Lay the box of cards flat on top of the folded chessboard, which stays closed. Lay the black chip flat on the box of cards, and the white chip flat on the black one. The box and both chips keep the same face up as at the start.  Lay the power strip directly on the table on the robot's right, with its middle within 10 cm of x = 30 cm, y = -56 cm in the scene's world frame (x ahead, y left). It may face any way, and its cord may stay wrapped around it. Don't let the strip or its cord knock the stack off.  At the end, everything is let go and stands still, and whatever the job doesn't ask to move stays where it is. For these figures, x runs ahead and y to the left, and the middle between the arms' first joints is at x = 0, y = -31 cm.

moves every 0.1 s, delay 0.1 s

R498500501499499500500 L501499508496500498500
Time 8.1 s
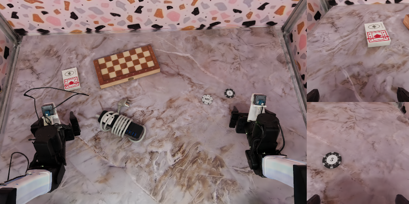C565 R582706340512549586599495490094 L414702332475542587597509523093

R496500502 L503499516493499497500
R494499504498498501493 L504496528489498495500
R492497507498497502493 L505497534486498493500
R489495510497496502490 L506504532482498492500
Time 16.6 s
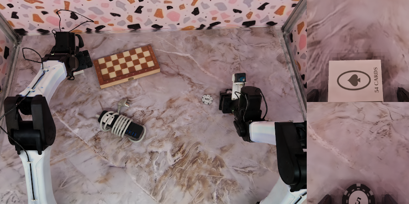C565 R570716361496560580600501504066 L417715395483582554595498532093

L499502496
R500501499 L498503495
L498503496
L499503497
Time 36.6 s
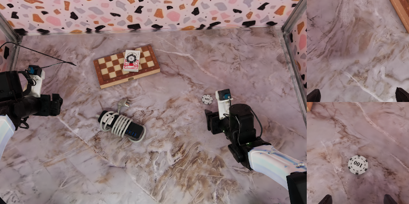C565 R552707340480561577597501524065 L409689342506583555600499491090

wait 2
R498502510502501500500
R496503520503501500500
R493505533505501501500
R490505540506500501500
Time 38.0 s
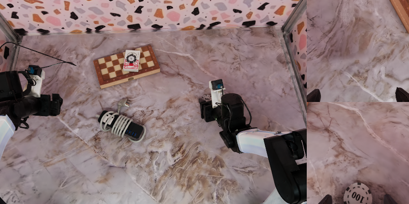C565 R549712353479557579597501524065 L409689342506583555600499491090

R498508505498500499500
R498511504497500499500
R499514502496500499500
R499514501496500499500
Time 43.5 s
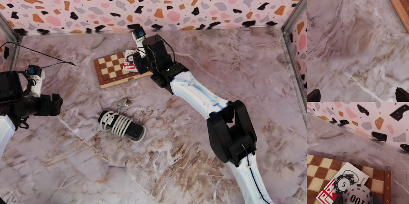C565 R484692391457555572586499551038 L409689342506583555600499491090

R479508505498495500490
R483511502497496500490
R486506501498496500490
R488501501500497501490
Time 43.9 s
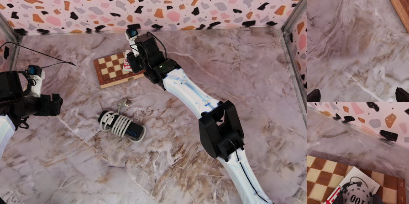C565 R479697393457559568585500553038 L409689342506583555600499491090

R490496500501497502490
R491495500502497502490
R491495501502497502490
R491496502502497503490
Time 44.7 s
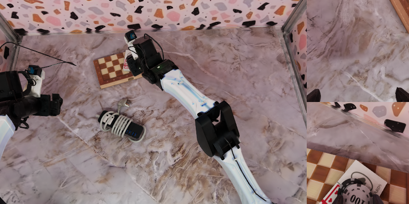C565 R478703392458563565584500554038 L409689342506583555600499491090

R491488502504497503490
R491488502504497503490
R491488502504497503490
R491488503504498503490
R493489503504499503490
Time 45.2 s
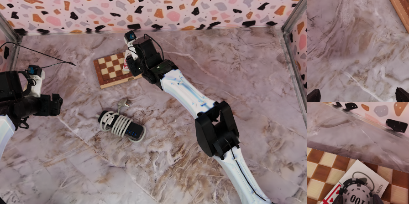C565 R478703392457563565584500555038 L409689342506583555600499491090

R495491503503499503490
R498496502
R500498501
hold
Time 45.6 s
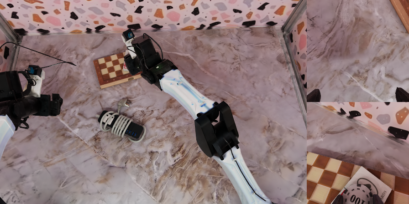C565 R475700393455560566583501556038 L409689342506583555600499491090

hold
R502501500
R502501500
R501501500
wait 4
R502506499
R504511499498500499490
R504513499
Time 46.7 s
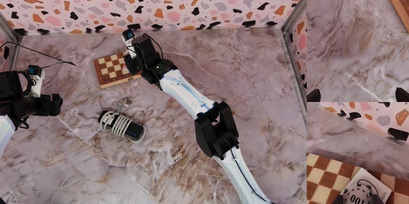C565 R475700393454560566583501556038 L409689342506583555600499491090

R503512499
R502510500499500499524
R502509500499500499524
R502506501500500499518
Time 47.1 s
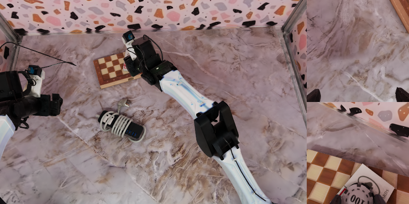C565 R476702392455561565583501556052 L409689342506583555600499491090

R502506501
R502505501
R502506501
R502493501501500500500
R501481500503500501500
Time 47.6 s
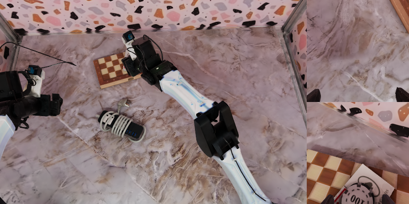C565 R476702392455561565582501557061 L409689342506583555600499491090

R501471485501497500500
R501462469500494498500
R500457457499491496509
R498454452498489496509
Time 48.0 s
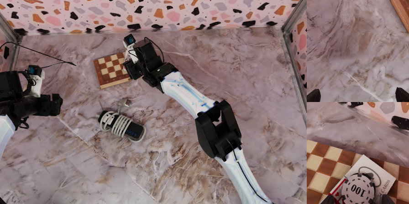C565 R478703388456564562581500558063 L409689342506583555600499491090

R494461449497488495506
R495473460497491496500
R498482458495491494506
R501485456494491493506
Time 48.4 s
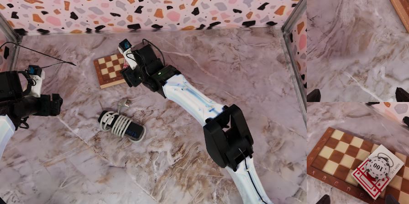C565 R476696376453568556575498566071 L409689342506583555600499491090

R503484448493489492500
R501478458496491495500
R500475457496490495506
R501477455495490495505
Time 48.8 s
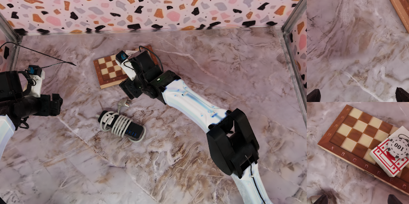C565 R477698364454575547569497572077 L409689342506583555600499491090

R503482448493489493500
R502483456494491494500
R502482455494491494506
R504483452493491493506
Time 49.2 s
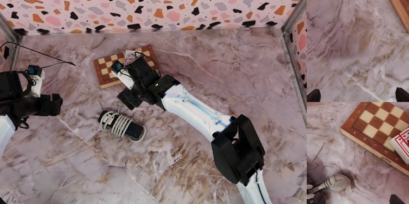C565 R476696352455580539562497579082 L409689342506583555600499491090

R506485445492490492500
R505483455494491494500
R506483457494491494505
R507484461494492494505
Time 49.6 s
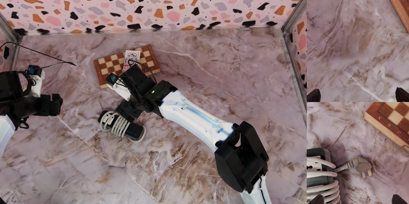C565 R475696340458586530554498584087 L409689342506583555600499491090

R508486461494493494500
R508486463495494495500
R507485466495494496500
R506484474497496497500
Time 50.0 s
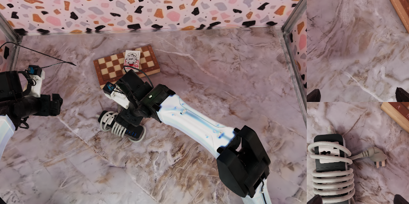C565 R476696332461589523549499587090 L409689342506583555600499491090

R507484478497497498500
R507484480498497498500
R507483479498497499500
R506483479498497499500
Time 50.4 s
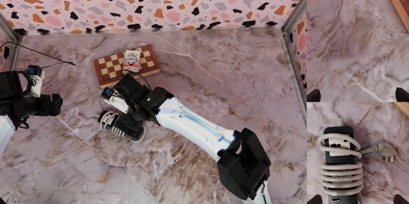C565 R476696328463591520547499588090 L409689342506583555600499491090

R506483479497497499500
R505483479497497498500
R506484482498497499500
R505482485
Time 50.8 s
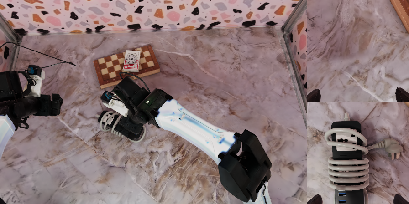C565 R476696325464592518545500589090 L409689342506583555600499491090

R505481488
R505482489
R506482489
R506483489
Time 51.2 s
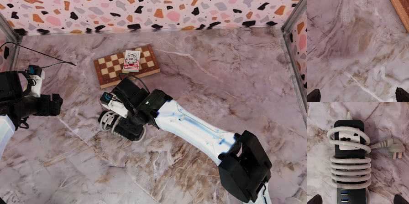C565 R477696324464592518544500590090 L409689342506583555600499491090

R504485491
R502491493
R502500496
R501504498
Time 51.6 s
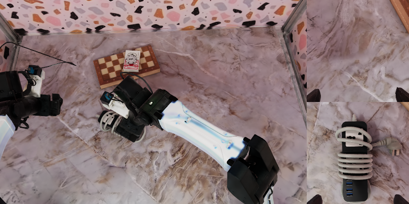C565 R477691322463591517543500590090 L409689342506583555600499491090

R501504500
R500503501
R500503501
R500503501
R500503501
R499502502
R499502502
R499502502
R499502502
R499501502
R499502501
R499502501
R499502501
R499501501
R493511503501500501500
R487520506502499502500
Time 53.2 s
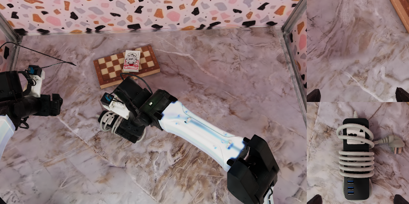C565 R478691322463592517543501590090 L409689342506583555600499491090

R483533508
R482539507
R485533505
R487526504
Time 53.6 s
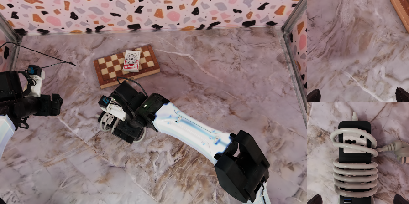C565 R474701324463591517542501591090 L409689342506583555600499491090

R490520504
R491518504501500501500
R493518502
R495517501
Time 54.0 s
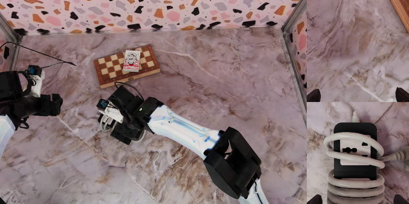C565 R471707325462591517542500591090 L409689342506583555600499491090

R496513500499501499500
R496511500
R497511500
R495510501
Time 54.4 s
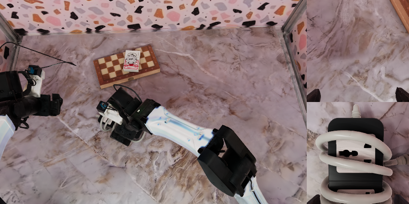C565 R470712325463592516541501591090 L409689342506583555600499491090

R495508502
R495505502
R496502501
R497501501
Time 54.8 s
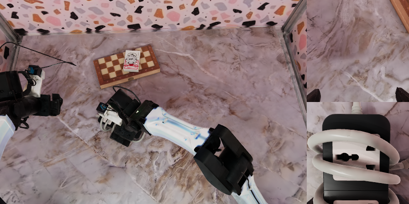C565 R470714325463592516541501591090 L409689342506583555600499491090

R498500500
R498500500
hold
hold
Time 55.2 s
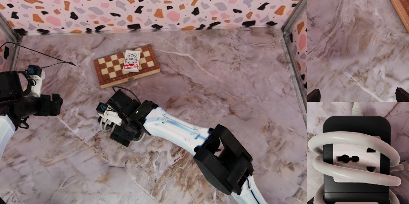C565 R469714325463592516541501591090 L409689342506583555600499491090

hold
hold
hold
hold
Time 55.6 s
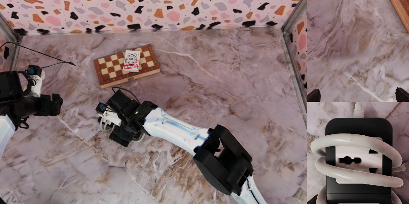C565 R469714325463591516542501591090 L409689342506583555600499491090

R500500501500500499460
R500500501500500499460
R500499501500499499467
R501501500500499499473
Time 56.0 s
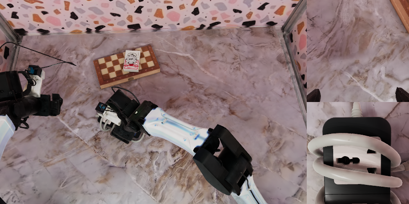C565 R469714325463591516542501591067 L409689342506583555600499491090

R501501500500499499473
R501501500500500500473
R500489500501500502490
R500478500503500504490
R500456501506500507490
R499435501509500511490
R500413502512499515490
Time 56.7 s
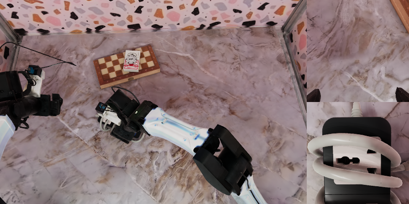C565 R469714325463592516542501591067 L409689342506583555600499491090

R497417504512499515490
R496407506514499517490
R510414507514498515490
R526415508515497514490
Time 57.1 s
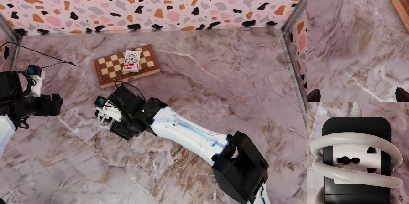C565 R470698325456587522542498591067 L409689342506583555600499491090

R524429508513498512490
R530441511512498509490
R531456511511496507490
R539467509510495505490
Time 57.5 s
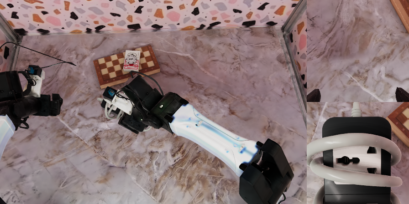C565 R478685327453583528542493591067 L409689342506583555600499491090

R529468507509496506490
R528463508510495506490
R528461507511494507490
R535464506511493506490
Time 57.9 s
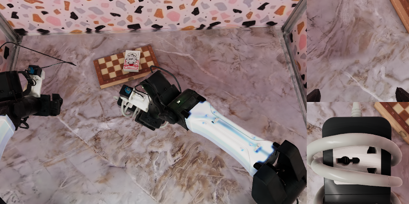C565 R490686330456585529540490591067 L409689342506583555600499491090

R529466506510495506490
R528467507510495505490
R529469506510494505490
R536471505510493504490
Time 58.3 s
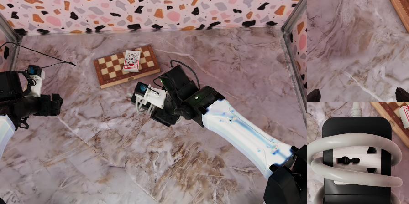C565 R501685332457585530538487592067 L409689342506583555600499491090

R529471504510495505490
R528470505510494504490
R528471504510493504490
R534473504510492503490
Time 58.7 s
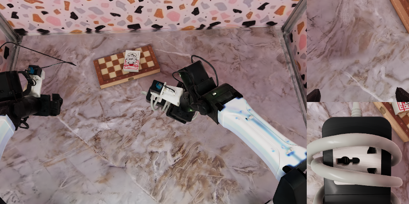C565 R513685335459585531536484592067 L409689342506583555600499491090

R529474503510494504490
R529474503510494503490
R529474502510493503490
R534475503510492503490
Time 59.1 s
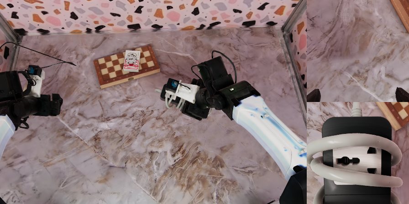C565 R524685337460586532534481592067 L409689342506583555600499491090

R527476502510494503490
R527476502510493503490
R527477501510492503490
R533477502510492502490
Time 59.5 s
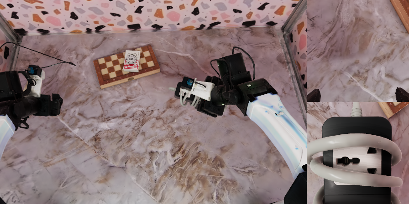C565 R536685340462586533531478592066 L409689342506583555600499491090

R526477501510494503490
R525477500510493502490
R526478500510492502490
R532478501510492502490
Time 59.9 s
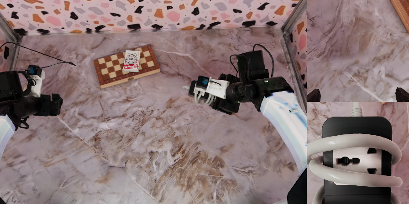C565 R547685342464586535528475593066 L409689342506583555600499491090

R526478502510494502490
R519488495507493502490
R514498489504493503490
R514506484501493503490
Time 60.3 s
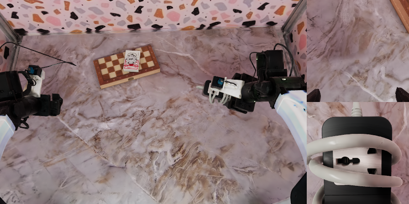C565 R558686342465587536525472593066 L409689342506583555600499491090

R509515478498495504490
R499518475496495505490
R489522473495496506490
R488511482498497506490
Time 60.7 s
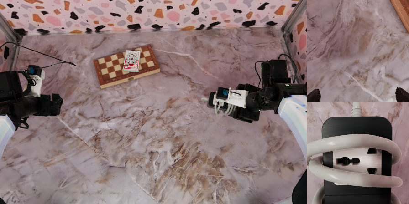C565 R563695335465590527523480595066 L409689342506583555600499491090

R488511484499498506490
R488514484498498506490
R486520479496498507490
R487515483497499506490
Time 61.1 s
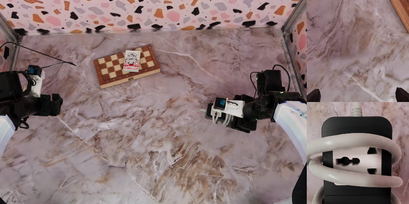C565 R562703329464591520522488597066 L409689342506583555600499491090

R488513486497499506490
R489510489497500506490
R490510489497500506490
R490510488496500506490
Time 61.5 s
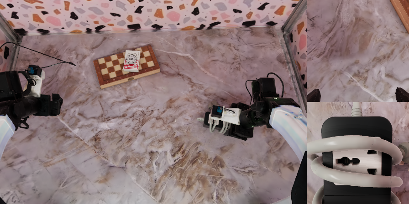C565 R561709324464592514521493597066 L409689342506583555600499491090

R490507489497500506490
R490505489497500506490
R491504489497500506490
R491504488496501506490
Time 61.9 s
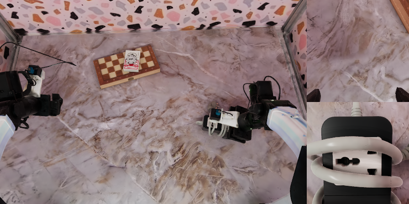C565 R560713323463592512521496598066 L409689342506583555600499491090

R491505486495501506490
R491505485495501505490
R491504486495501505490
R491503486495500505490
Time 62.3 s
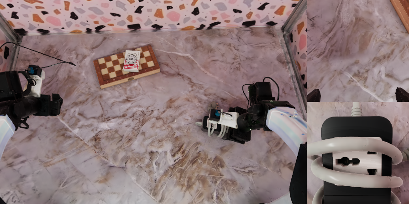C565 R560714323463592511522497598066 L409689342506583555600499491090

R491503486495500505490
R491503486495500505490
R491503486495500505490
R491503486495500505490
R492503486495500505490
R492503487496500505490
R492503488496500505490
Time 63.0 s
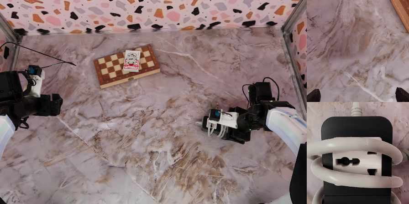C565 R560714323463592511522497597066 L409689342506583555600499491090

R492503487496500504490
R493503487496500504490
R493503487496500504490
R493502488496499504490
R493502487496499504490
R493503487496499504490
R493502487496499504490
R493503487496499504490
R496503493496499504490
R499503499496499504490
R499502498496499504528
R499502498496499503528
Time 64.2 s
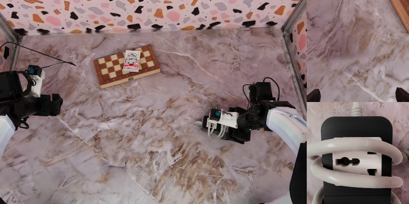C565 R560714323461592510523499597068 L409689342506583555600499491090

R499502497498499502522
R500497500
R501494501
R501495501
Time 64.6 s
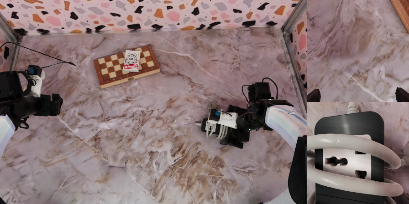C565 R559716322459591507523503597092 L409689342506583555600499491090

R505487501
R508479502
R515464504504500500500
R521452507506500499500
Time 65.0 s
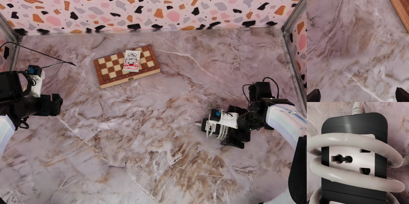C565 R560714321459591505521504598092 L409689342506583555600499491090

R524446506508500499500
R523447504507499499500
R519458501505499499500
R514467499503499499500
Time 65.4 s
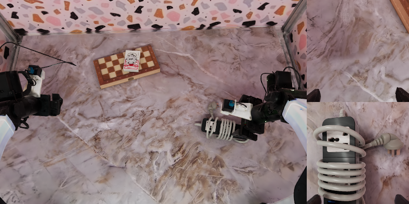C565 R567700326459590514523495597092 L409689342506583555600499491090

R508480497
R504487496
R503490497
R503490499
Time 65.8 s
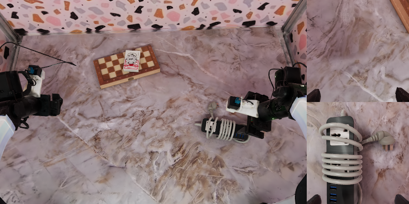C565 R569696325459590513521496598092 L409689342506583555600499491090

R503490501
R503490502503501499500
R503491502503501499500
R502494502
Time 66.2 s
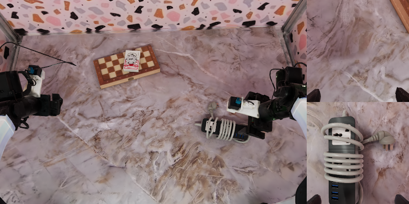C565 R569694325460590514521495598092 L409689342506583555600499491090

R501498501
hold
hold
hold
